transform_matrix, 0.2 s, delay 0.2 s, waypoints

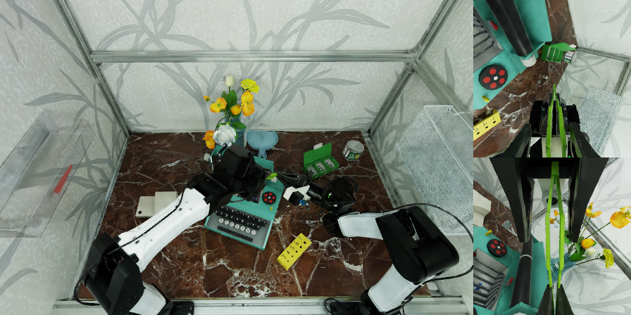R 364 -60 205, 50 86 9, 47 -35 81, 7. L 335 -10 237, 50 -65 -58, 47 -36 81, 40. Camera -79 74 873, 61 0 -79, 0 -100 0
right matrix: -0.732 0.468 0.495 0.364 0.358 -0.354 0.864 -0.060 0.580 0.810 0.091 0.205; gripper: 0.007
left matrix: 0.733 0.466 0.496 0.335 0.669 -0.359 -0.651 -0.010 -0.125 0.808 -0.575 0.237; gripper: 0.040

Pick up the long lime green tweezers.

right matrix: -0.723 0.467 0.509 0.363 0.370 -0.361 0.856 -0.061 0.583 0.807 0.089 0.205; gripper: 0.000
left matrix: 0.723 0.468 0.509 0.341 0.679 -0.340 -0.651 -0.013 -0.132 0.815 -0.564 0.240
